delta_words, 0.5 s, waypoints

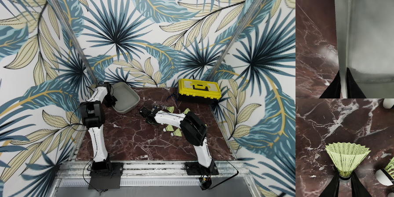R 58 782 381, 11 91 41, 97 -1 -24, 25. L -298 747 496, 3 100 4, 73 -4 68, 12. Camera 798, 1 78 62, 100 -2 0

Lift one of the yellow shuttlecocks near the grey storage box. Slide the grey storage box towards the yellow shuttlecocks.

R right 5 up 13 away 1 tipnear 1 close 12 L up 1 near 17 tipnear 2 cw 3 tipleft 1 close 12
